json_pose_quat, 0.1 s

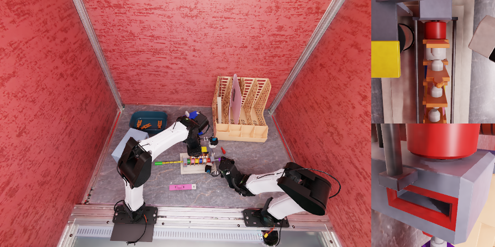R 278 -132 53, 87 8 -50, 49 4 87, 18. L 269 22 147, 3 -26 -97, -100 -9 0, 36. Camera -135 86 872, 63 0 -77, 2 -100 2
{"right": {"position": [0.278, -0.132, 0.053], "rotation": [0.340, 0.584, 0.637, 0.370], "gripper": 0.018}, "left": {"position": [0.269, 0.022, 0.147], "rotation": [0.086, 0.732, -0.669, 0.097], "gripper": 0.036}}

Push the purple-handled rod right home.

{"right": {"position": [0.280, -0.132, 0.050], "rotation": [0.335, 0.582, 0.646, 0.363], "gripper": 0.015}, "left": {"position": [0.264, 0.050, 0.177], "rotation": [0.070, 0.731, -0.674, 0.079]}}
